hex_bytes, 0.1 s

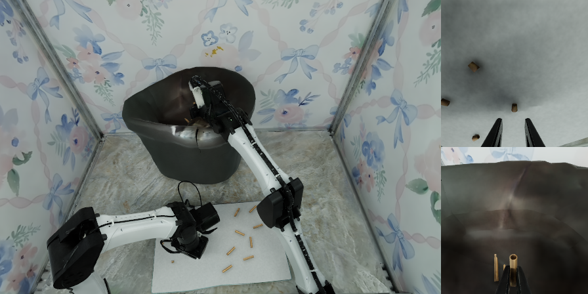R -106 552 668, -47 43 77, 85 0 53, 6. L -128 843 281, 0 100 0, 92 0 -40, 25. Camera 876, -3 75 66, 100 4 0

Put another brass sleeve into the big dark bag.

8097FE7FF800800800FFF800800800800800800BB9
